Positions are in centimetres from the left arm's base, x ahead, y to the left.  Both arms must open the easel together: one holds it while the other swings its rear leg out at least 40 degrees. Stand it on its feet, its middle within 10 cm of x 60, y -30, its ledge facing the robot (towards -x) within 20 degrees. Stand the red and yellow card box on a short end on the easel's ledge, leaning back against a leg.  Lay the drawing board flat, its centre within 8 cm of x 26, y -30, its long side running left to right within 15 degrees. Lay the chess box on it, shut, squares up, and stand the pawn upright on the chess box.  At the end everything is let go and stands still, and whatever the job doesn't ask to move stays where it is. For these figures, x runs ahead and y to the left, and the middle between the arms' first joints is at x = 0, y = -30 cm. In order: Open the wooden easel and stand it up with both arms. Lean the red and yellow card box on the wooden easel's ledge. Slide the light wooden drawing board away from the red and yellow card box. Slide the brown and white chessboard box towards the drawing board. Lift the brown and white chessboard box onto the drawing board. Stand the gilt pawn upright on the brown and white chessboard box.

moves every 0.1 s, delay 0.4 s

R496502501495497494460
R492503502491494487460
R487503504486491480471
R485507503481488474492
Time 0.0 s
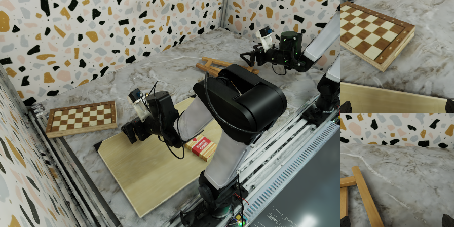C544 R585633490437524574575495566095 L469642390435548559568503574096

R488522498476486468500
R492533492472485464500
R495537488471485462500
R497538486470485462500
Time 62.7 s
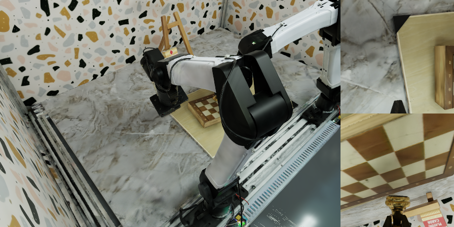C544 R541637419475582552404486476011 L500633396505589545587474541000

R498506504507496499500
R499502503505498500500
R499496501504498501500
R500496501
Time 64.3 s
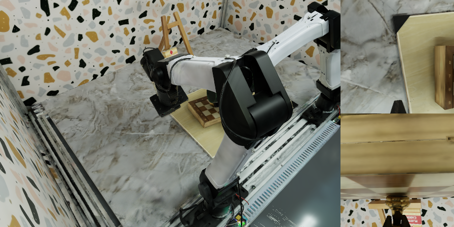C544 R539642419472572564408500460011 L500633396505589545587474541000

R500497500
R500497500
R500497500
R499497500
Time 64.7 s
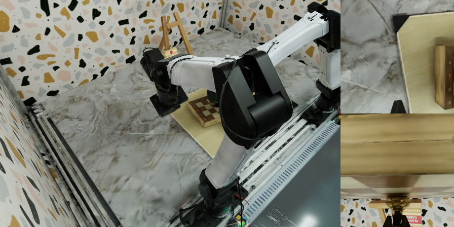C544 R540642419473572564408501460011 L500633396505589545587474541000

R499497500
R498497499
R498498499
R498498499
R498499499
R498499499
R498499499499500501534
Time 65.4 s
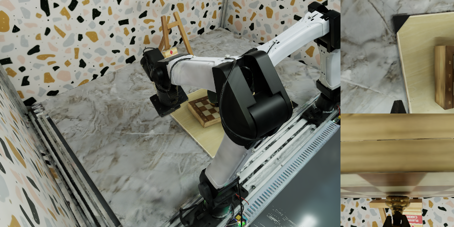C544 R540641420473571564408501460011 L500633396505589545587474541000

R499498499499500501534
R500495497499500501521
R501492495
R504478487
R507464480
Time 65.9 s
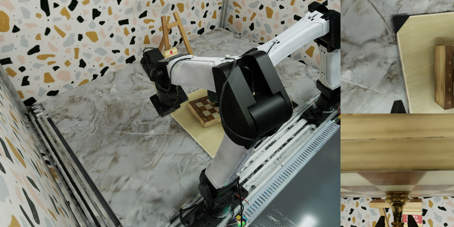C544 R540641420473571564408501460044 L500633396505589545587474541000

R508451480
R510446486
R511454496501502497500
R511463502501502496500
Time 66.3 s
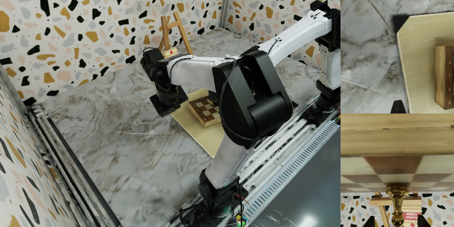C544 R540636417472572564409500459044 L500633396505589545587474541000

R511481503502502495500
R510494503502501495500
R507501502501501496500
R504502501
